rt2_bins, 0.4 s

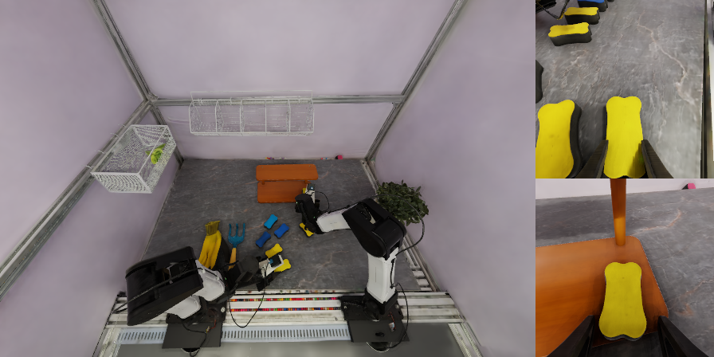R 445 -142 27, 85 -16 -50, -19 -98 -1, 58. L 127 25 22, 30 -78 -55, -93 -36 0, 32. Camera -47 57 794, 64 -1 -77, -1 -100 0

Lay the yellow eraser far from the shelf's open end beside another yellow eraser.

0 129 127 127 128 128 127 92 128 128 129 126 128 128 129
